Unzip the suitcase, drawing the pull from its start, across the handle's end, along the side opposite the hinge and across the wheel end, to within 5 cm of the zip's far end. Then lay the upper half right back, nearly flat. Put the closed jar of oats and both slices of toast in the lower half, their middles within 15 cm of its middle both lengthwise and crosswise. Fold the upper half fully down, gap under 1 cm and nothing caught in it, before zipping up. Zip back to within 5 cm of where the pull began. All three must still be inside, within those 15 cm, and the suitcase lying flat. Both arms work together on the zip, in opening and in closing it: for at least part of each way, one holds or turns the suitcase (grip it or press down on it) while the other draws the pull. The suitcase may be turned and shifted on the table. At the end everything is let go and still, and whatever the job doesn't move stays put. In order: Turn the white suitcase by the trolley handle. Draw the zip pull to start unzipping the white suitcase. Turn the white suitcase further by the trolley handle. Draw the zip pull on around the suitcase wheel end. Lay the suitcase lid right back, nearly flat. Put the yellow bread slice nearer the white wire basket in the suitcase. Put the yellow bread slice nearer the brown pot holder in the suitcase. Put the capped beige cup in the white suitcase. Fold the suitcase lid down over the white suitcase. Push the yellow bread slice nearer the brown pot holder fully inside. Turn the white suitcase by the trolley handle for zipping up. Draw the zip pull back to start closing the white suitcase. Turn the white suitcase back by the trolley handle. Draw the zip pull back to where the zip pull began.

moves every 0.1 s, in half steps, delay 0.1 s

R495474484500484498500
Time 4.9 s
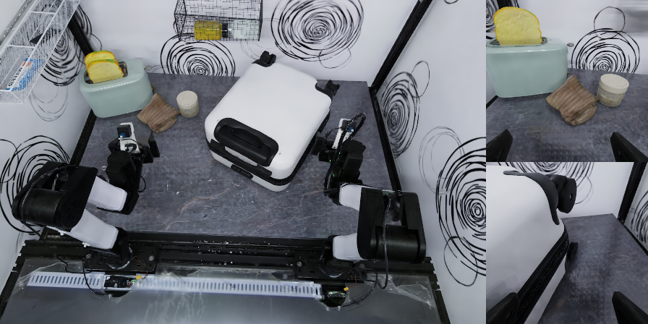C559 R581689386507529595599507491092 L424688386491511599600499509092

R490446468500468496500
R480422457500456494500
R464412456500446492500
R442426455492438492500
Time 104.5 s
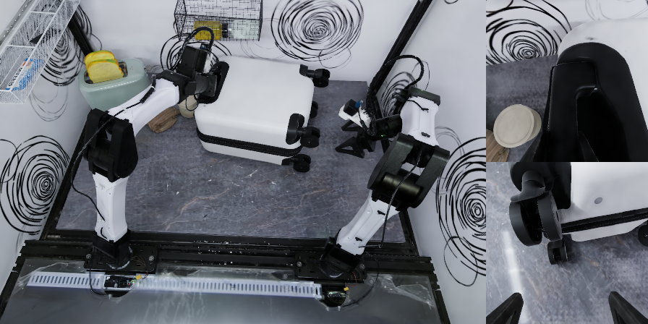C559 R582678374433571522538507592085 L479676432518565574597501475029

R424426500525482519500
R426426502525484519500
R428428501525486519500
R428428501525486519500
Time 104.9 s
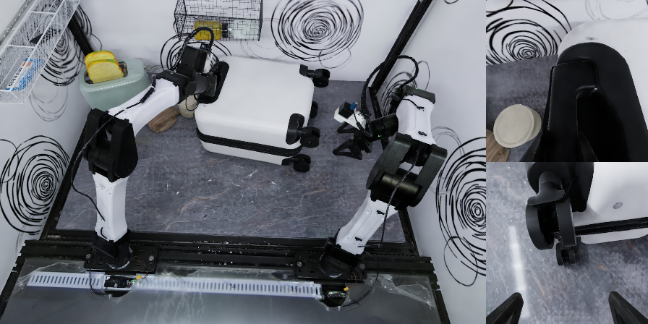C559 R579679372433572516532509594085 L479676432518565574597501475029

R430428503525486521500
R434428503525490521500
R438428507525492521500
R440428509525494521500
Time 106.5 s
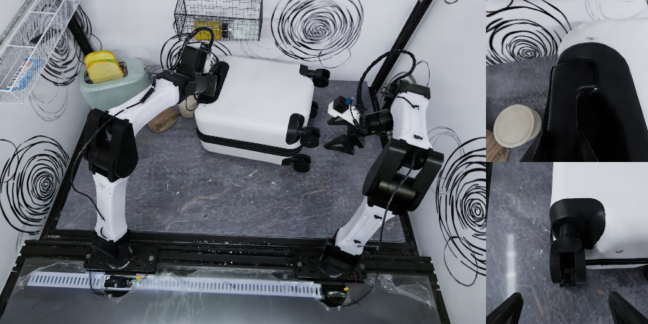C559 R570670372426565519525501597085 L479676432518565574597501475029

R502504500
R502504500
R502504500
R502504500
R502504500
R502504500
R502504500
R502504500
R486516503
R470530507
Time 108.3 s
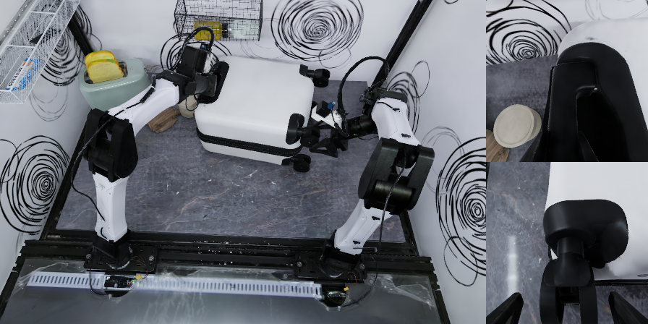C559 R561678374426565516524503597085 L479676432518565574597501475029

R490502504506502500500
R486504503
R484506503
R488504503
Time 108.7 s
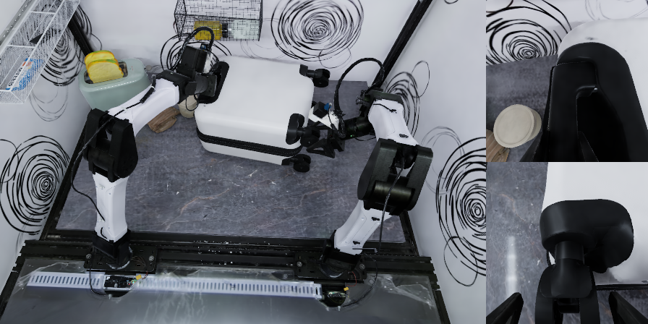C559 R559679375426565517525503597085 L479676432518565574597501475029

R494500502
R498498500506500500500
R498496498506500500494
R498496496504500500494
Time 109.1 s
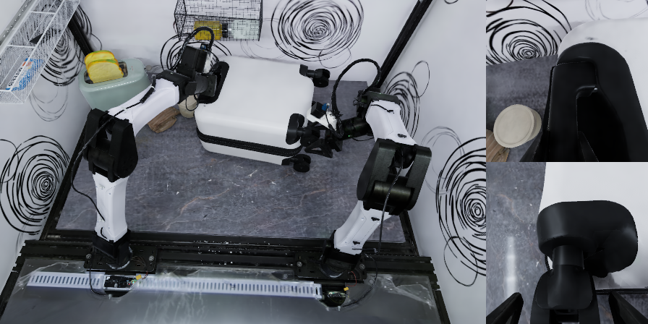C559 R558680375426565517525503597084 L479676432518565574597501475029

R498496498504500500488
R498496500504500500488
R498500500502500500488
R498502500500500500488
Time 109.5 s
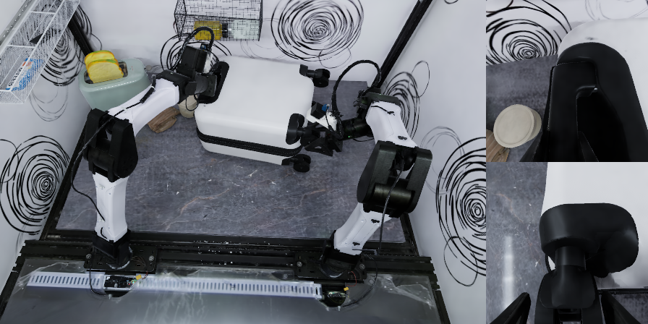C559 R558680375426565519525501597069 L479676432518565574597501475029

R498500500500500500488
R500500500500500500488
R500500500500500500488
R500500498500500500488
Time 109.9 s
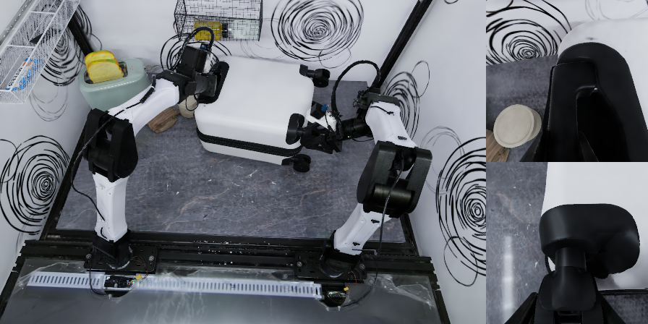C559 R558680375426565519525500597051 L479676432518565574597501475029

R500500498498500500488
R500500496498500502488
R500500494496500502488
R500500494496500502494
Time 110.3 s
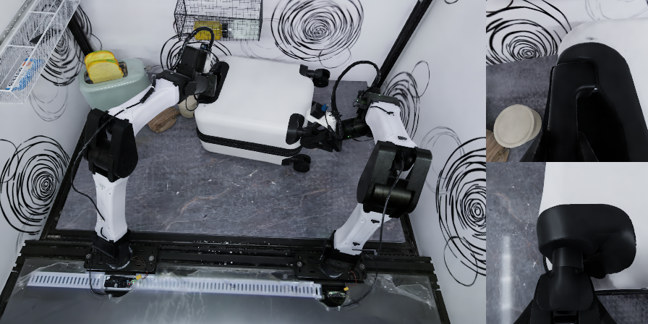C559 R558680376426565520525499597042 L479676432518565574597501475029

R500500494498500502494
R500500494498500502494
R500500494496500502504
R500500494
R498500494
R498500494
R498500494
R498500494
R498500494
R498500496
hold
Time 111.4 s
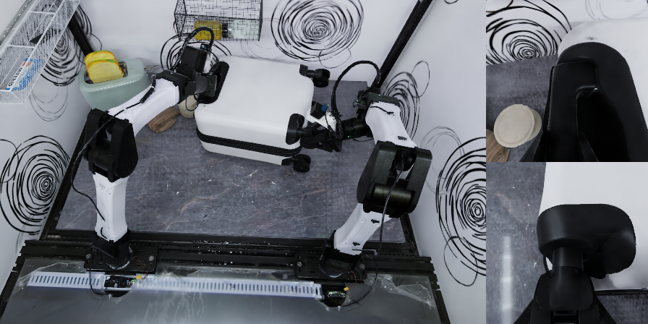C559 R558680376426565519525500597042 L479676432518565574597501475029

hold
hold
hold
hold
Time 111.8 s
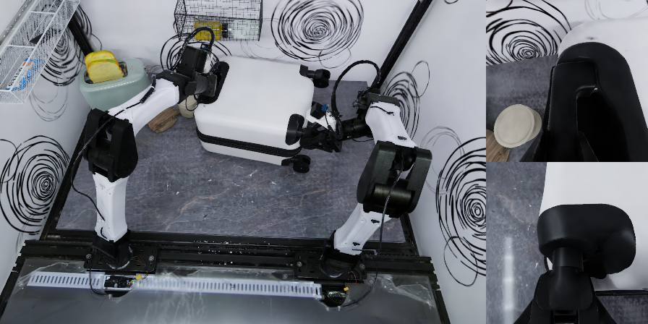C559 R557680375426564519525501597042 L479676432518565574597502475029

hold
R496498496500502498500 L504498500498504498504
R492496492500506498500 L506498500498508498500
R489496488500510498500 L508498500498510498500
R485494487502512498500 L508496500498514496500
R486492491504512496500 L510496500498514496500
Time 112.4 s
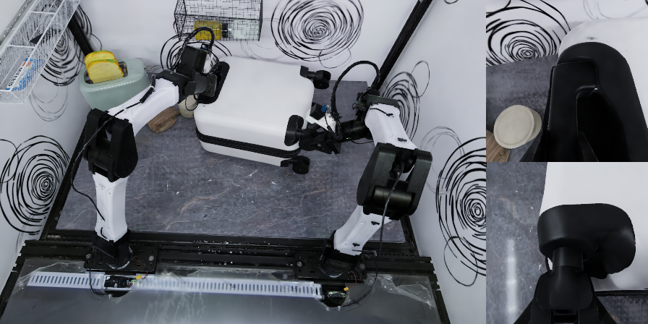C559 R556680373425564519528504596042 L479676432520565573596502473029

R488492497506512494500 L510496500498516496500
R488490499508514492500 L510496500498516496500
R488490499510514492500 L510494500498516496500
R488488499512516491500 L510494500498516496500
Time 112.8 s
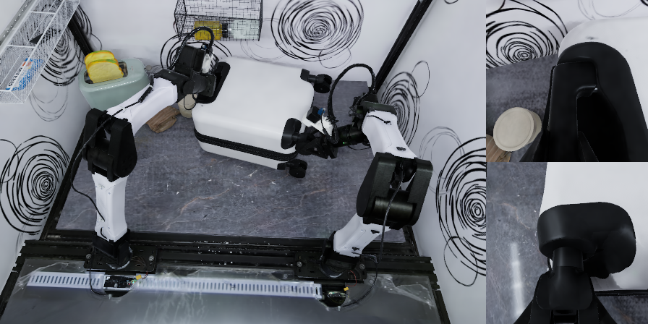C559 R553680369426564520532508594042 L479676432523565572595502468029

R488488501512516491500 L510494500498516494500
R488488501514516493500 L510494500500518494500
R486488503514518493500 L510494500500518494500
R486488503516518493500 L510494502500518494500
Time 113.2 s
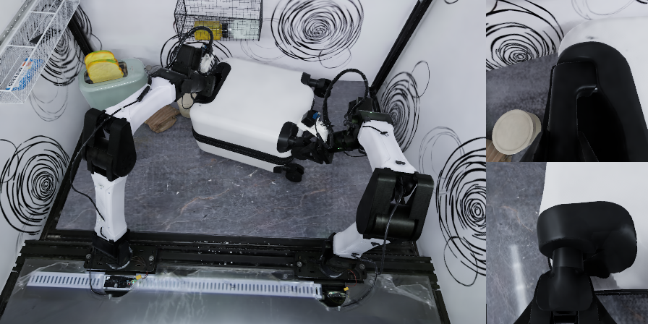C559 R550680365428565523537509592042 L479676432526566571593502463029

R486488503514518491500 L510494502500518494500
R486488505514520491500 L510494502500516496500
R486488507514520493500 L510494502500516496500
R486488509516520493500 L510492502500516496500
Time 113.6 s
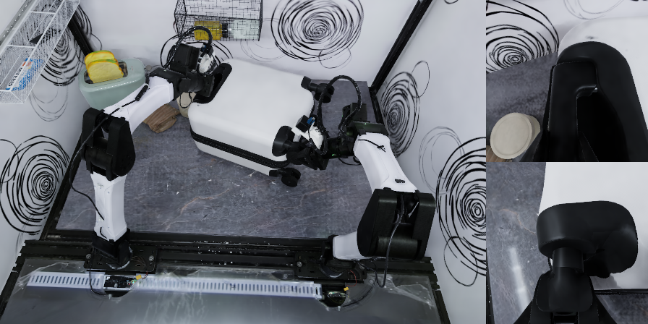C559 R546680361430566527543509590042 L480676432531566569591502458029

R486488509516522493500 L510494502500516496500
R486488511516522493500 L510494502500516494500
R487488513516524493500 L510494504500516494500
R487488515516524495500 L510494504500516494500
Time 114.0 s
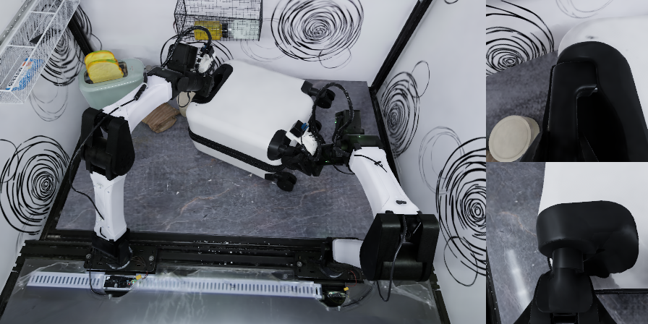C559 R542680357433567531548508587042 L480676432535566567588502452029

R489488515516524495500 L510492504500516496500
R489488515516526495500 L512492503500516496500
R489490515514528495500 L512494503500516496500
R489488517514528495500 L512494501502516494500
